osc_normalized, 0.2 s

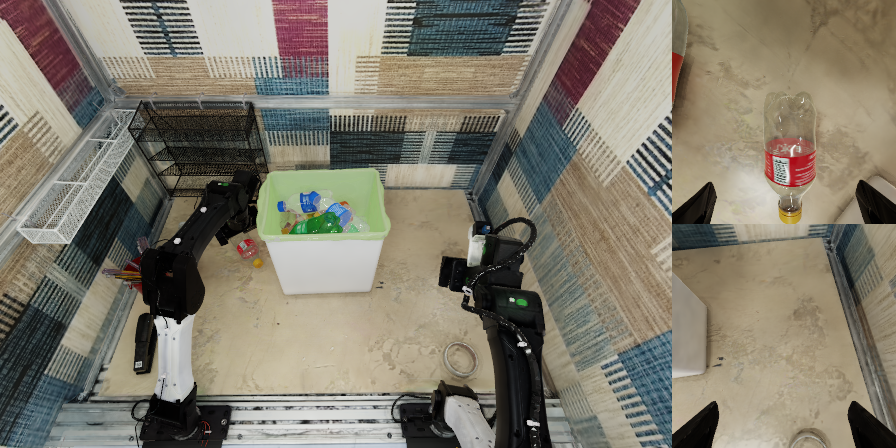R 267 -345 261, 69 -10 -72, -14 -99 0, 89. L 481 237 118, 25 21 -94, 60 -80 -2, 93. Camera -107 -49 914, 61 -1 -79, -1 -100 0

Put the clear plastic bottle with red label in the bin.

[0.000, 0.000, -0.002, 0.000, 0.000, 0.000, -0.94, 0.018, 0.009, -0.052, 0.000, 0.000, 0.000, -1.00]
